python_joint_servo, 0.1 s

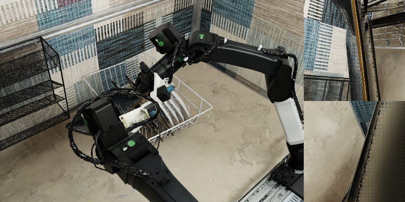R joints 40 118 128 -49 -30 -98, 373 105 315, 20 81 -55, 38 45 81, 8. L joints 0 59 68 -37 36 84, 307 209 345, 72 -58 -39, -54 -10 -84, 37. Camera -191 520 910, 57 -49 -66, -65 -76 1
right.servo_j([0.691, 2.052, 2.227, -0.849, -0.525, -1.702])
right.gripper.move(0.008)
left.servo_j([0.004, 1.025, 1.185, -0.646, 0.622, 1.458])
left.gripper.move(0.037)

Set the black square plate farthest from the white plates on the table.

right.servo_j([0.691, 2.045, 2.221, -0.822, -0.530, -1.742])
right.gripper.move(0.000)
left.servo_j([0.003, 1.030, 1.172, -0.647, 0.612, 1.443])
left.gripper.move(0.036)
